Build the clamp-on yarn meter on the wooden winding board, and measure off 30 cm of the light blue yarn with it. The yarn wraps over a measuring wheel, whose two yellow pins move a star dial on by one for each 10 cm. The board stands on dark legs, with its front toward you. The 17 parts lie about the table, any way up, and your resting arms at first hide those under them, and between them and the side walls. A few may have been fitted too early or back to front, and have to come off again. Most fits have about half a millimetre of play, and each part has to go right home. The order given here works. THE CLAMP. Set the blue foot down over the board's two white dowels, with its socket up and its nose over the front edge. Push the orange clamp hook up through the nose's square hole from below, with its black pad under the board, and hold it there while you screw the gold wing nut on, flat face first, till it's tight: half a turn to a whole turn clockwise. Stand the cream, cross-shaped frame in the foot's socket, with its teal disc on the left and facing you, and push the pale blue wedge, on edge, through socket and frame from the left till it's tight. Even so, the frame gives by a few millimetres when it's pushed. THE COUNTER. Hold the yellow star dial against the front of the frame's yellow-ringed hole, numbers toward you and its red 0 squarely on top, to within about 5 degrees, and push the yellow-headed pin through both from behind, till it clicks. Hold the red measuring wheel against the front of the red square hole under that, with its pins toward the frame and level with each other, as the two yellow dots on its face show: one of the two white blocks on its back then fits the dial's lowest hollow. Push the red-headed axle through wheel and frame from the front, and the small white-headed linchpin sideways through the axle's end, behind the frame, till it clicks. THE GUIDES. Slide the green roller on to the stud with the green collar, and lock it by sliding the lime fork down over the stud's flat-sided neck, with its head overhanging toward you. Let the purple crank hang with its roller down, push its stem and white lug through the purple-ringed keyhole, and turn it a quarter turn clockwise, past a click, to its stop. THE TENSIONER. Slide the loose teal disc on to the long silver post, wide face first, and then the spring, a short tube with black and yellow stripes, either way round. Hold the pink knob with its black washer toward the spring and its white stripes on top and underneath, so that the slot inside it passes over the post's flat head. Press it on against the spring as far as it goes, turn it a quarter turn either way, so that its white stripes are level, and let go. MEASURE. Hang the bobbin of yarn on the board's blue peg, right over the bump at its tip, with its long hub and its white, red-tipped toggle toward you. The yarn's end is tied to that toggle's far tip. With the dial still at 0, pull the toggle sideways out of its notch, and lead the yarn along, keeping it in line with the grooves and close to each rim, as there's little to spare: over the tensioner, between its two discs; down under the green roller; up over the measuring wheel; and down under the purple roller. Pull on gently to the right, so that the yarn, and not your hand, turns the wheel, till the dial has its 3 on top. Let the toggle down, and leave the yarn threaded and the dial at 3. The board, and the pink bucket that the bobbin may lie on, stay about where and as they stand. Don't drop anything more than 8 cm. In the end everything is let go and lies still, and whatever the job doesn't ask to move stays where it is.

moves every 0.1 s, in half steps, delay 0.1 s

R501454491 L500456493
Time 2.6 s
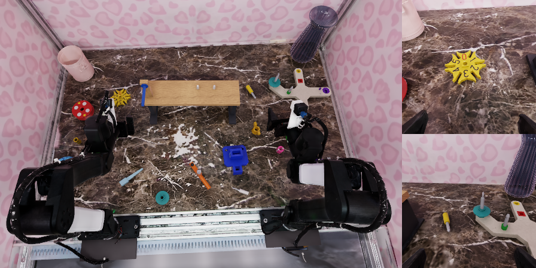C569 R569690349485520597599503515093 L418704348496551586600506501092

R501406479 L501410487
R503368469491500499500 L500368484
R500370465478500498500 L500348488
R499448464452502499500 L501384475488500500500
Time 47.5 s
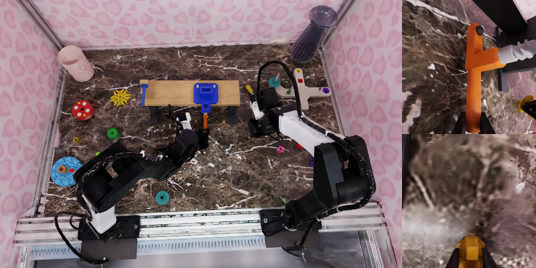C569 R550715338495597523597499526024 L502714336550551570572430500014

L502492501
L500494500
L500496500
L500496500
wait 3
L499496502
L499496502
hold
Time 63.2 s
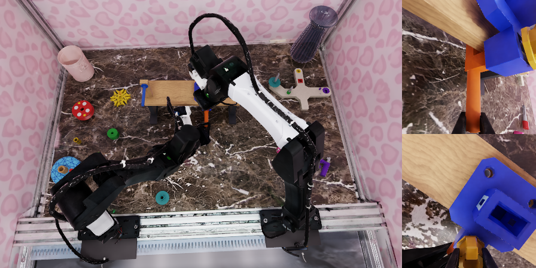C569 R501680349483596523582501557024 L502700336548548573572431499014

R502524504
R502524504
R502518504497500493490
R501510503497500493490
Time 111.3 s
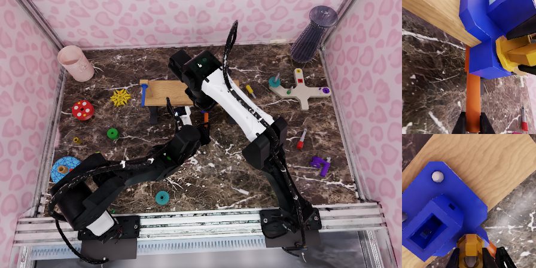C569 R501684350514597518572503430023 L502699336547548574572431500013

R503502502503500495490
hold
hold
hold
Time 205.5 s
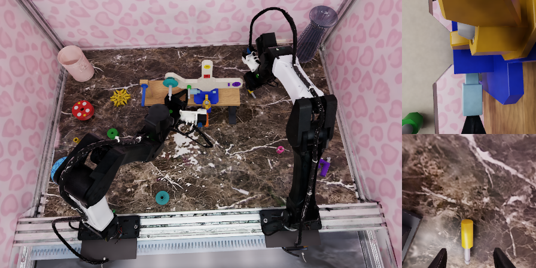C569 R548707382489597522589500545050 L486683363543516589491599486000

L504502498
L504502498
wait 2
L515498491501510498500
L529494483499518497500
L529496483499516497500
L540494477500522496500
L547490473500526496500
L554490470502528497500
L554490470502528497500
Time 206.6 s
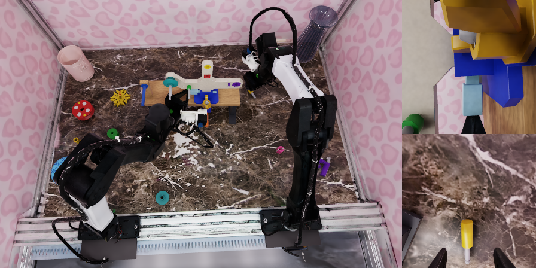C569 R548707382489597522589500545050 L486683363544517588491599486000

L559488468502530497500
L564486464503534495500
L569486460501536494500
L574484459501538494500
L578484456501540494500
L579482455503540495500
L578484456503540495500
L578484456503540495500
L578482456503540495500
L578482456503540495500
L578484456503540495500
L578484456503540495500
L578484456503540495500
L578484456503540495500
L578484456503540495500
L578484456503540495500
L550486467503530495500
L521490480502518497500
L498492485501510498500
L474494489502500501500
L459488463
L448476440501498498500
L453462450504498498500
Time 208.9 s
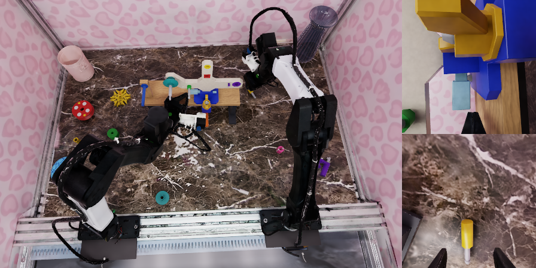C569 R548707382489597522589500545050 L484686357546521586489598482000

L453456450501492491500
L453470443493488489500
L441490424482484487500
L450492444485484491500
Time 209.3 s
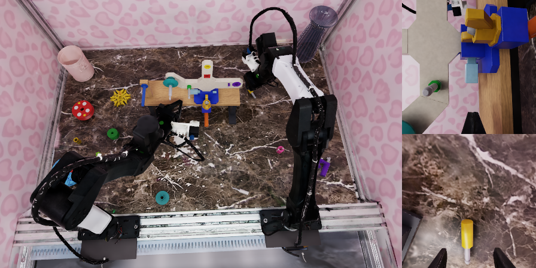C569 R548707382489597522589500545050 L479680347546520586494598480000

L450494444483482490500
L446504439478478489500
L437510422472476488500
L443508440478478489500
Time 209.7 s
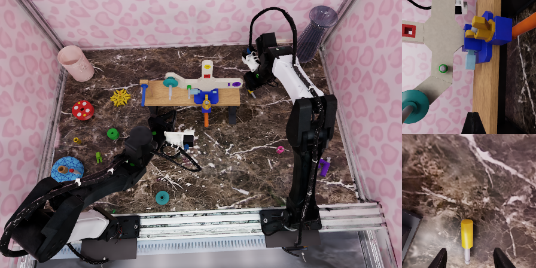C569 R548707382489597522589500545049 L475678337544525586502596472000

L437512443474474489500
L429524440468472487500
L432526442470472488500
L426524452467468485500
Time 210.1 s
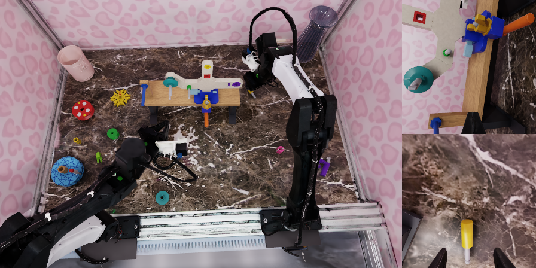C569 R548707382489597522589500545049 L469675327540529587513592463000

L420534463460464485500
L412536472457458483500
L408526482459456479500
L407516495461452476500
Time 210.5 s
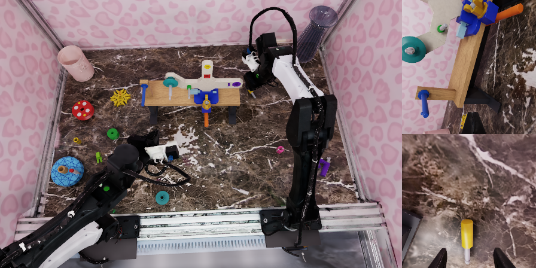C569 R548707382489597522589500545049 L460678322532543585527582449000

L410510501463452475500
L416510500463454475500
L421508499465458474500
L424508498466460472500
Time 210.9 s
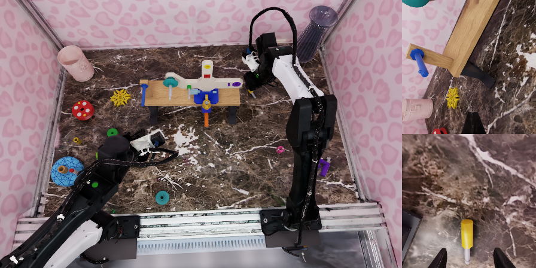C569 R548707382489597522589500545049 L447679324518555582549567444000

L427508497466460472500
L430510495465462474500
L433508494465462474500
L434508497466462472500
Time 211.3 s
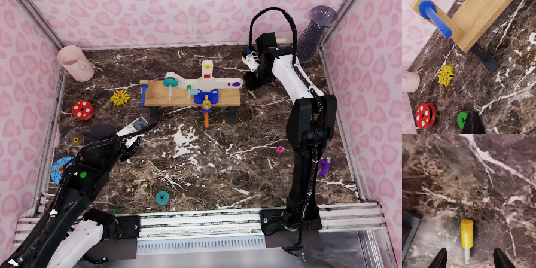C569 R548707382489597522589500545049 L437680325511566574568549446000

L436510498466460472500
L441514501467460473500
L446514504468460476500
L451516512470458477500
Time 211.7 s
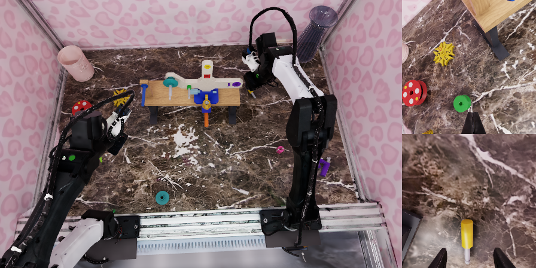C569 R548707382489597522589500545049 L427682328506579561585528456000

L451516519471456478500
L454518526473454479500
L455520528472452481500
L461524537474450482500
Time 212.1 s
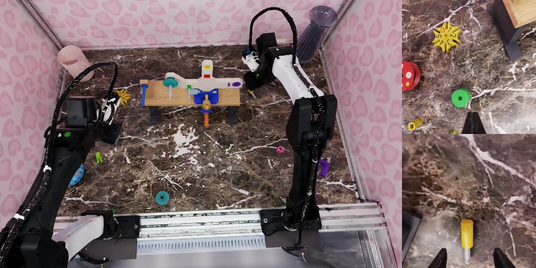C569 R548707382489597522589500545049 L422685333504586551594514469000

L464526544474448484500
L467530550475446487540
L466532552476444490540
L465534554475442492540
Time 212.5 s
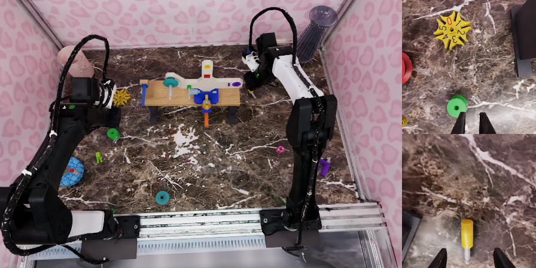C569 R548707382489597522589500545049 L421691343502592540600501490039

L465534554474442493540
L466534552474442493540
L467536550473442495527
L467538546470442496510
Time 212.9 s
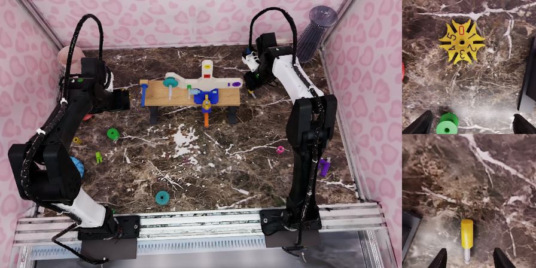C569 R548707382489597522589500545049 L419697357500596528598495520091

L467540543468444495500
L467528515475458499500
L469526505475460499500
L467520501475462499500
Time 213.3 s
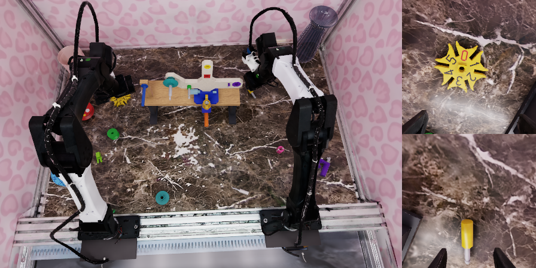C569 R548707382489597522589500545049 L419702365499598519593493537092

L466522514475464499500
L466522498478472501500
L467522485477476500500
L469516481477478500500
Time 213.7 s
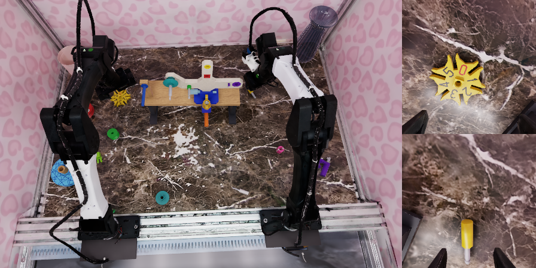C569 R548707382489597522589500545049 L418705370499599514587494549092

L468512495481480500500
L469516490481482500500
L469518481480482502500
L469518481480484502500
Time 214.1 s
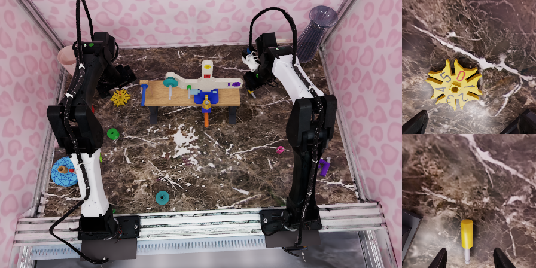C569 R548707382489597522589500545049 L418706374501599510582494557092

L469516486481484500500
L469514486483486501500
L470514477483488501500
L470510468484492504500
